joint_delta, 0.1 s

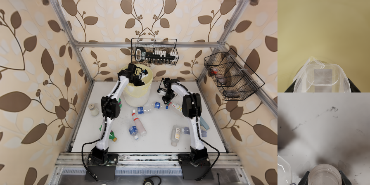R joints 14 140 120 -70 1 -32, 457 -190 30, 0 -1 -100, 71 -70 0, 38. L joints -20 141 146 -62 25 33, 530 35 184, 32 -57 -76, -87 -50 1, 60. Camera -132 56 891, 63 1 -78, 0 -100 -1

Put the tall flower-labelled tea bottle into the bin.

R503470542425509498489 L498519511502510489519
